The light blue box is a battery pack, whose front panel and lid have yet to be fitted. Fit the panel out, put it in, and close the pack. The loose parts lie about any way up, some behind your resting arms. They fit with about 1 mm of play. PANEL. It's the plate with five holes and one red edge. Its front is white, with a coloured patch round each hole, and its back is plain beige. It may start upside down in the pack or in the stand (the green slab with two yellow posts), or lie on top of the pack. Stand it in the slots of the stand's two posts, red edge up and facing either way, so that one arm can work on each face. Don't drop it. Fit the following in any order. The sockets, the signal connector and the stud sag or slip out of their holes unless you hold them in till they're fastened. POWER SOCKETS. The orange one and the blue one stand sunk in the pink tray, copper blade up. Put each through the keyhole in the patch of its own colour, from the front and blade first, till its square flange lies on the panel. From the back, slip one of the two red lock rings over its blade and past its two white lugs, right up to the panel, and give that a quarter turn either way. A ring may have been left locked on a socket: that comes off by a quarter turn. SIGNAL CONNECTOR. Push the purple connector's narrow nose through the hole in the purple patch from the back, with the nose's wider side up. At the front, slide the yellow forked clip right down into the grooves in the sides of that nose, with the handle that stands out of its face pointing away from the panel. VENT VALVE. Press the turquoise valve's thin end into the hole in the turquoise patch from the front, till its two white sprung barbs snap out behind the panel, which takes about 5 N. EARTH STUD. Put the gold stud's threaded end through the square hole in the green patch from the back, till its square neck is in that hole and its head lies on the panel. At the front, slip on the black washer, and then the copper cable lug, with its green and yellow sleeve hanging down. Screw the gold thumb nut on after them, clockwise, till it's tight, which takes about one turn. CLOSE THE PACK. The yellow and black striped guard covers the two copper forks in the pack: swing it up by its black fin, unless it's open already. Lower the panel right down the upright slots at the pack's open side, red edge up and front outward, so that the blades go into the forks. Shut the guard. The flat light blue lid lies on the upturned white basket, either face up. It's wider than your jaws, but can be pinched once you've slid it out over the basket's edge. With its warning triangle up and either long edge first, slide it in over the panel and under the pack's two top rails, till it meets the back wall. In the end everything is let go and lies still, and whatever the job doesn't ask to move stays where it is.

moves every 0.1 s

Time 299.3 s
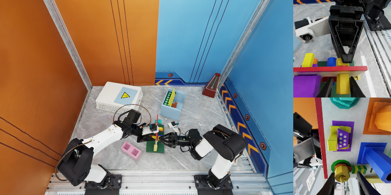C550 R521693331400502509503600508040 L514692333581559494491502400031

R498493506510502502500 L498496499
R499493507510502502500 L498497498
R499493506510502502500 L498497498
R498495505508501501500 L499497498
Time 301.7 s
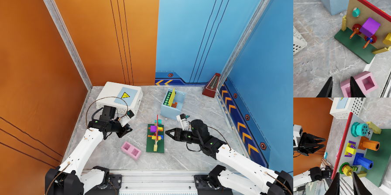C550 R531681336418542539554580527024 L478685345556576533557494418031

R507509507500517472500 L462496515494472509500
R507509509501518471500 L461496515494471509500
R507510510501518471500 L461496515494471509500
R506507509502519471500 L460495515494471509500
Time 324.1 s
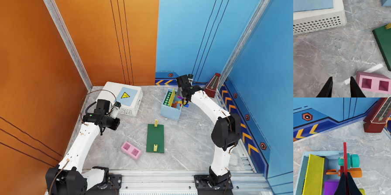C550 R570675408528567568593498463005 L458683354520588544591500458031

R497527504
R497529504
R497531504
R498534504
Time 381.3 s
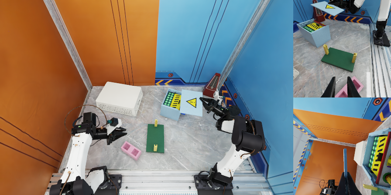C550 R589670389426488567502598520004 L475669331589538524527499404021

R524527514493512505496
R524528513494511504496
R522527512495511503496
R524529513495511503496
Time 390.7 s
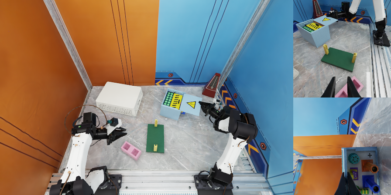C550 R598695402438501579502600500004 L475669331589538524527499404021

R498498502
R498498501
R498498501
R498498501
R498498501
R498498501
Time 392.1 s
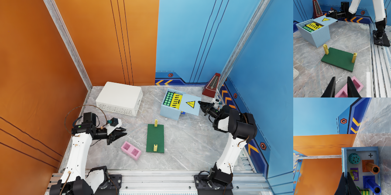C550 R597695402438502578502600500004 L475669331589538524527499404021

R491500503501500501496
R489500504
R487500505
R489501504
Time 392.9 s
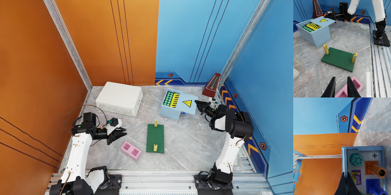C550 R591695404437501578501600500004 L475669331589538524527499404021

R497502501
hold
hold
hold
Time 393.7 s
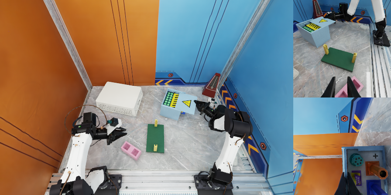C550 R590696405437500578500600501004 L475669331589538524527499404021

hold
hold
R496500501
R492499504
R487499506
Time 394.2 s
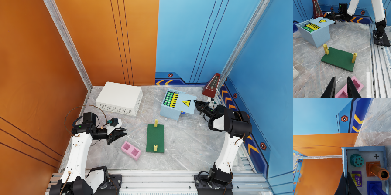C550 R589696405438499578500600501004 L475669331589538524527499404021

R485499507
R485499507
R485499508
R486499508
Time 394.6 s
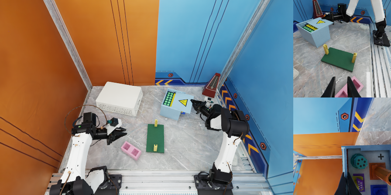C550 R584696407438499579500600501004 L475669331589538524527499404021

R487499507500500500496
R490499506
R491499506
R492499506
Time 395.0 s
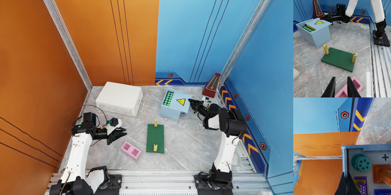C550 R580696408439499579500600501004 L475669331589538524527499404021

R491499506
R492500505
R494500503
R496500502500498500496
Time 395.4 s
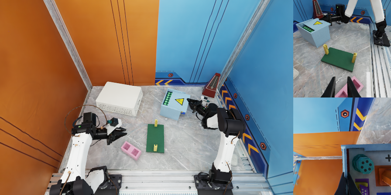C550 R578696409439499579500600501004 L475669331589538524527499404021

R498500502
R498500501
R498500501
R498500501
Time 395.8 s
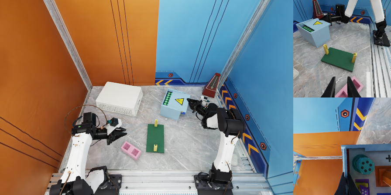C550 R578696409438499579500600501004 L475669331589538524527499404021

hold
hold
hold
hold
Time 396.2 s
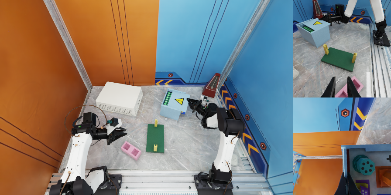C550 R578696410438499578500600501004 L475669331589538524527499404021

hold
R500500500500500500514
R500500500500500500509
R500500500500500500506
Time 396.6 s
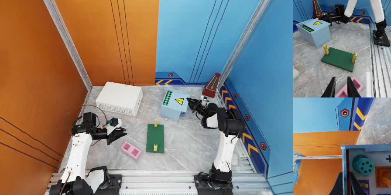C550 R578696410438499578500600501014 L475669331589538524527499404021

hold
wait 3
R509499497
R517499494
R524499491
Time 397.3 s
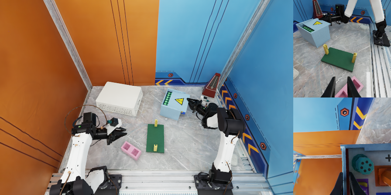C550 R579696409437499578500600501013 L475669331589538524527499404021

R529499488
R521499488500498495500
R508498488501495490500
R500496489502491483500
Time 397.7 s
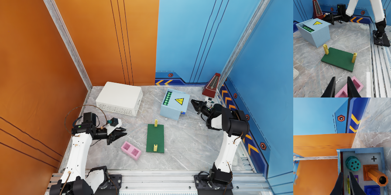C550 R586699407437504578504600499013 L475669331589538524527499404021

R496490489504489479500
R498486490505488476500
R498487491505488474500
R499493490504488473487
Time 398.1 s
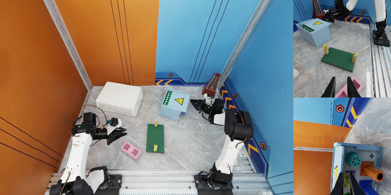C550 R584696406431516570527596505007 L475669331589538524527499404021

R500498488502488474487
R501500486501488474500
R500500484500488474500
R500498484501488474500
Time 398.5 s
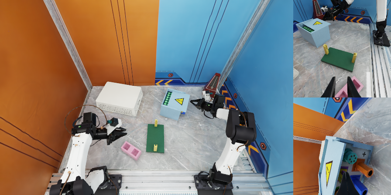C550 R584697405429533562550586511000 L475669331589538524527499404021

R501496484502489473500
R502496484502489473500
R500495484502489473500
R499494484502488473500
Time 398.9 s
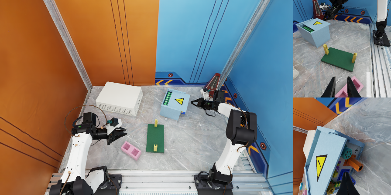C550 R585698404433548556566573517000 L475669331589538524527499404021

R499493485502489473500
R501491485502489473500
R502490485502489473500
R503489485502489473500
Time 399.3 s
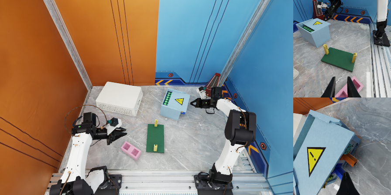C550 R584699402442566548581551528000 L475669331589538524527499404021

R503489486502489473500
R503489486502490473500
R504488486503490473500
R505488486503490473500
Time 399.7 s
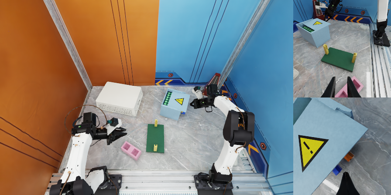C550 R583700399455578543587528539000 L475669331589538524527499404021

R506486488503490473500
R507485490503491475500
R507485490503492478500
R507485491503496485500
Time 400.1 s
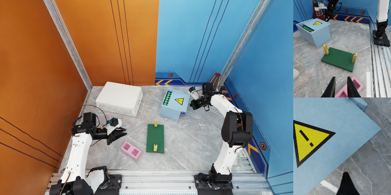C550 R583700398470587540587508549000 L475669331589538524527499404021

R507485492502498491500
R506484494502500496500
R504484495
R503483496
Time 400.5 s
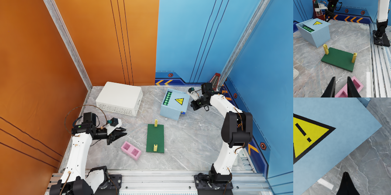C550 R584700397474588539586503551000 L475669331589538524527499404021

R502483496
R502484497
R502488498
R502495499
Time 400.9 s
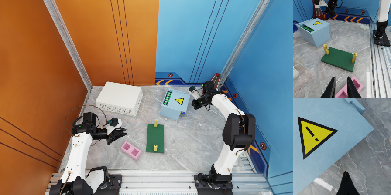C550 R584695396474587542586501551000 L475669331589538524527499404021

R501502499
R500504499
R500504500
R500503500
R500503500
R500503500
R500503500
R499503500
R499503500
R499503500
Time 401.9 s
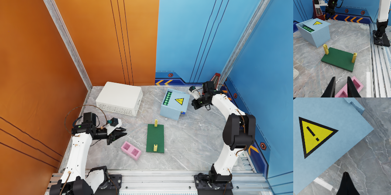C550 R584695396474587542586501551000 L475669331589538524527499404021

R494505502500501500500 L500500500500500500538
R488507504500503500500 L500500500500500500538
R484508506500503500500 L500500500500501500520
R481508507
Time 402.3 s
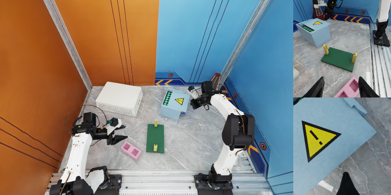C550 R581695397474587542587501550000 L475669331589539524527498404059

R482508508
R485508510499503499500
R486505512
R484502512
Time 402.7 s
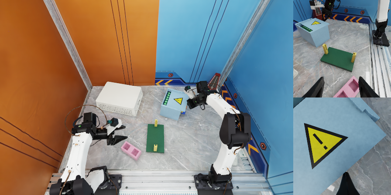C550 R576696398476588541587501549000 L475669331589539524526498404059

R483502511
R483503510 L500498501
R483503510 L500498501
R483504510 L500498501
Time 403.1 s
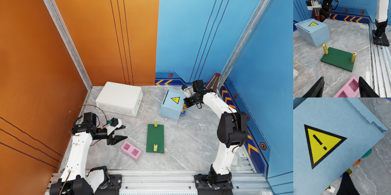C550 R571696400476587542587501549000 L475669331589539524526498404059

R488503508
R493504505
R495504504
R495504503
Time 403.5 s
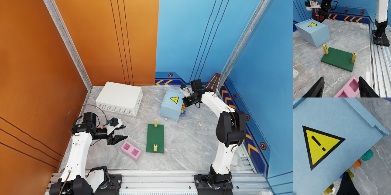C550 R570696401477588542588500548000 L475669331589539524526498404059

R495504503
R495504503
R495503503
R495502503
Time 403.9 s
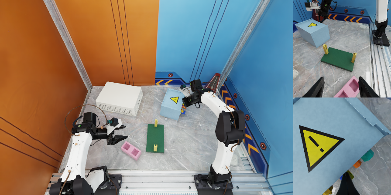C550 R570697402478588542588500547000 L475669331589539524526499404059

R502498499
R510494496
R516487493501498502540
R521479490501499502540
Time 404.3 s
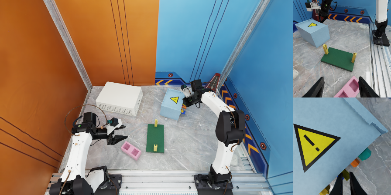C550 R573697402479588542589500545026 L475669331589539524526499404059

R517471488501497502540
R511464487502496502521
R511460488503497501513
R511465489503498501500
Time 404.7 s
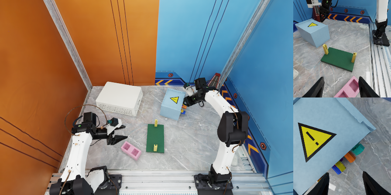C550 R575692401476588541588502547059 L475669331589539524526499404059

R512470489
R513475489
R513477490
R512476490
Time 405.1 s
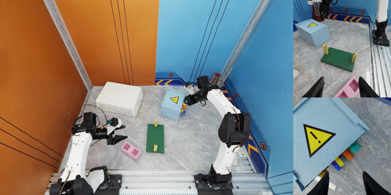C550 R576689400475588541588503548059 L475669331589539524526499404059

R512475490
R512475490
R512475490
R511477491
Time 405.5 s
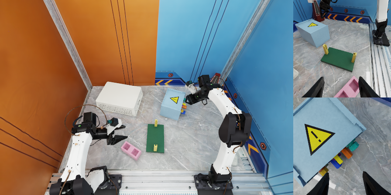C550 R577687399475588540588503548059 L475669331589539524526499404059

R509480491
R508482492
R508482492
R508482492
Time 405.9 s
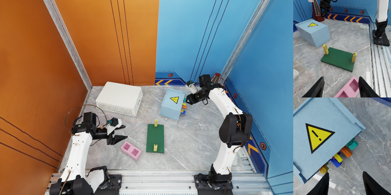C550 R578685399475588540588503548059 L475669331589539524526499404059

R507484494
R504490496
R501499498
R500505499
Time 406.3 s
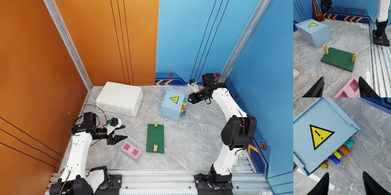C550 R580681397475587543588501548059 L475669331589539524526499404059

R500505500
R500505501
R500504500
R500504500
R500504501
R500504501
R500504500
R500504500
R500504500
R500504500
R500504500
R500504500
R500504500
R500504500
R500503500
R500502500
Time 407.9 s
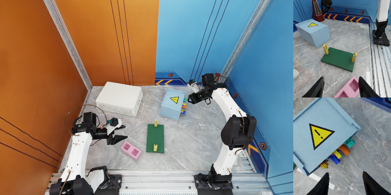C550 R580681397475587542588501548059 L475669331589539524526499404059

hold
hold
hold
hold
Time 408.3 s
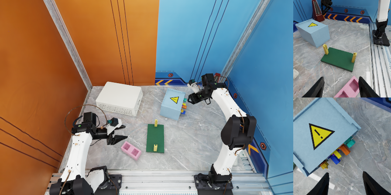C550 R580681397475587542588501548059 L475669331589539524526499404059

done
